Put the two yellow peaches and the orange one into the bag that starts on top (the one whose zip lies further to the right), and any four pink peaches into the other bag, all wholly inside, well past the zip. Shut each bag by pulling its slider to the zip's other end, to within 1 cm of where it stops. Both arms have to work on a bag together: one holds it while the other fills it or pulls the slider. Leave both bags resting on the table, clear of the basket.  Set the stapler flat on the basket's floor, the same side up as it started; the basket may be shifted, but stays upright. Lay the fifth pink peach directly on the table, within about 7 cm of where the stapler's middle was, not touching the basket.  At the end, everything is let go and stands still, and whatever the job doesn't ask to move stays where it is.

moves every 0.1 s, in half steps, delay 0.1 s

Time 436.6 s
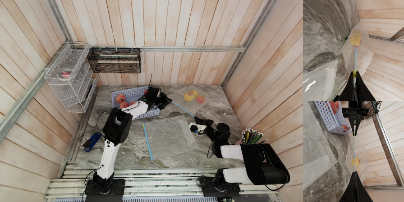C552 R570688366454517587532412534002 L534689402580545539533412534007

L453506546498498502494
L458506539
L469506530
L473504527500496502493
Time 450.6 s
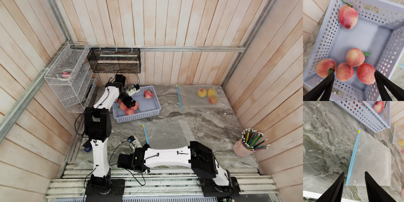C552 R492702322508573567578453542046 L464695404527590535562512422091

R517506492500500486500
R524506495500502486500
R526506497500502486500
R526506497500502486500
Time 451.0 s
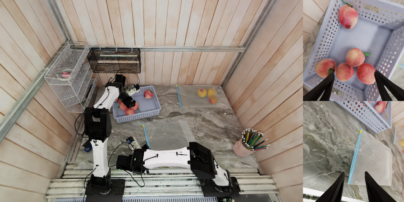C552 R491702321507574567578454542046 L464695404527590535562512422091

R526506497500502486500
R522506498500500486500
R516504498501500490500
R510500499501500494500
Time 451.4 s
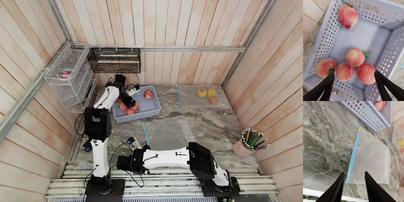C552 R493703321512574567576450542046 L464695404527590535562512422091

R504498500
hold
hold
R498498502
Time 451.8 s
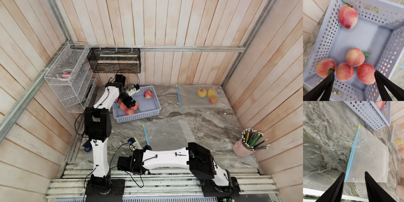C552 R494703320513573567575449542046 L464695404527590535562512422091

R498498502
hold
R498498502
hold
R497518525506502495494
R493540545511504491494
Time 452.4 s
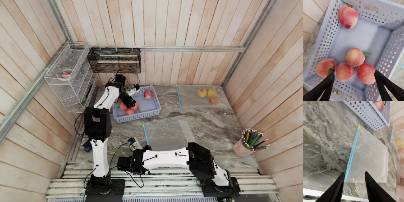C552 R494703321513573568575448541045 L464695404527590535562512422091

R490552557513504489500
R495552561513504487491
R496538557511504489491
R491524549511502493494
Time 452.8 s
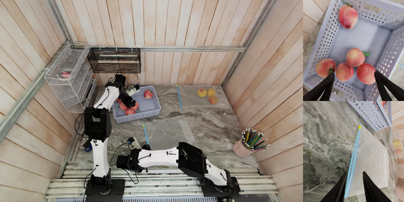C552 R493712328520567571572441536033 L464695404527590535562512422091

R492518539509500493500
R496516533507500493500
R497514528505500493500
R505512524504500496495
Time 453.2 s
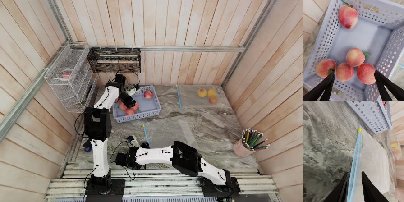C552 R492715332523564574570437533032 L464695404527590535562512422091

R510510519502500498495
R514510517
R520514514
R519510512
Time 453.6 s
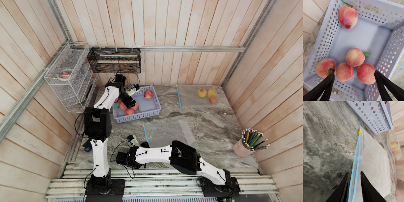C552 R493718334523563574570436532028 L464695404527590535562512422091

R513502511
R507494509
R505488509
R507488509
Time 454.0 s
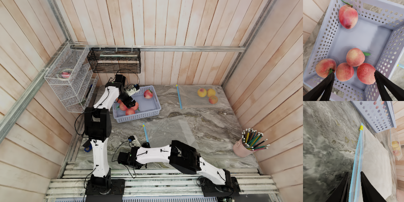C552 R494720334523563574570436532028 L464695404527590535562512422091

R507488507
R509488507
R507486507
R504486504
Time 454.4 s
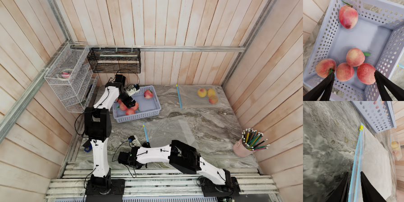C552 R495720335524563574569435532028 L464695404527590535562512422091

R498488502
R496490500
R496496498
hold
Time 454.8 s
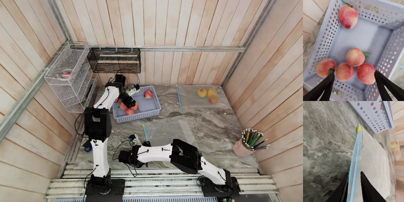C552 R495718336523563574570436532028 L464695404527590535562512422091

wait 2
R506502499
R512502501
R518502502
R519500504
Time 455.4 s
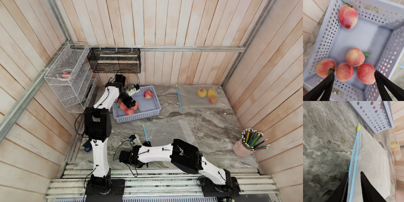C552 R496718335523563574569436533028 L464695404527590535562512422091

R517500506
R515504506
R511508507
R506508503
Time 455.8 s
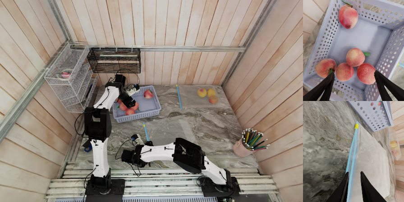C552 R499718336523563574570436532028 L464695404527590535562512422091

R502506504
R502504502
hold
R504502502
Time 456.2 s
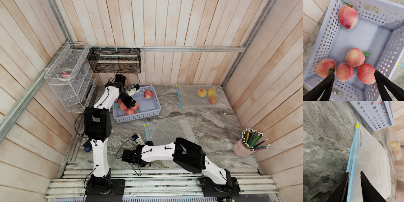C552 R499719336523563574570436532028 L464695404527590535562512422091

R504502502
hold
hold
hold
